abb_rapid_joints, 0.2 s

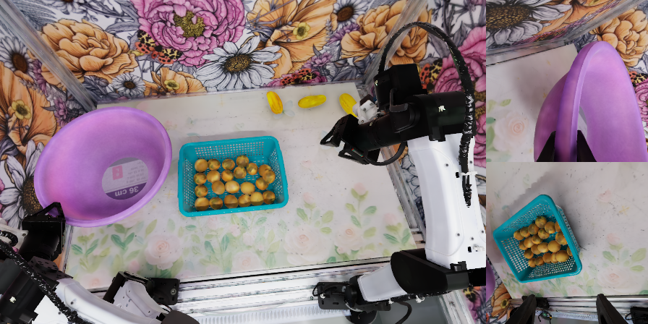R joints 8 99 120 -93 -20 32, 329 -201 301, 23 38 -90, -32 -84 -44, 55. L joints 69 39 48 -47 40 -32, 179 457 256, 82 32 -48, 57 -33 75, 16. Camera 45 4 822, 42 2 -91, 2 -100 -1
T_ROB_R: MoveAbsJ [7.5,99.4,120.1,-93.5,-20.5,32.4], vmax, fine, tool0;
T_ROB_R: g_MoveTo 55.3;
T_ROB_L: MoveAbsJ [68.7,39.3,48.1,-47.2,39.8,-32.2], vmax, fine, tool0;
T_ROB_L: g_MoveTo 16.2;

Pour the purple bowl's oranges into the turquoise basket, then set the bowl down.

T_ROB_R: MoveAbsJ [7.6,98.1,119.6,-93.2,-21.4,31.1], vmax, fine, tool0;
T_ROB_R: g_MoveTo 56.2;
T_ROB_L: MoveAbsJ [69.6,37.7,36.4,-34.6,35.3,-38.2], vmax, fine, tool0;
T_ROB_L: g_MoveTo 0.0;
